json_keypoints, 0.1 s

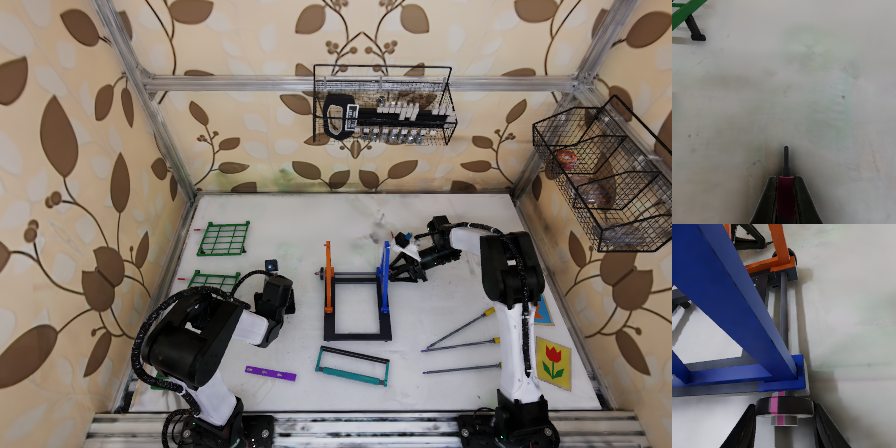R 403 -97 23, -12 87 -48, 96 -1 -26, 38. L 346 232 16, 75 9 -66, 11 -99 -1, 11. Camera -130 63 898, 63 0 -77, 0 -100 0
{"right": {"points": [417.9, -201.6, 80.6, 374.9, -97.0, 31.1, 431.0, -97.4, 15.7]}, "left": {"points": [256.6, 220.8, 95.2, 348.2, 216.5, 16.2, 344.7, 247.0, 16.5]}}

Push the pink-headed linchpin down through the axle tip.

{"right": {"points": [417.9, -201.7, 80.5, 375.7, -97.0, 31.0, 430.0, -97.4, 15.9]}, "left": {"points": [253.8, 220.7, 110.9, 334.6, 217.1, 21.7, 331.8, 236.9, 20.6]}}
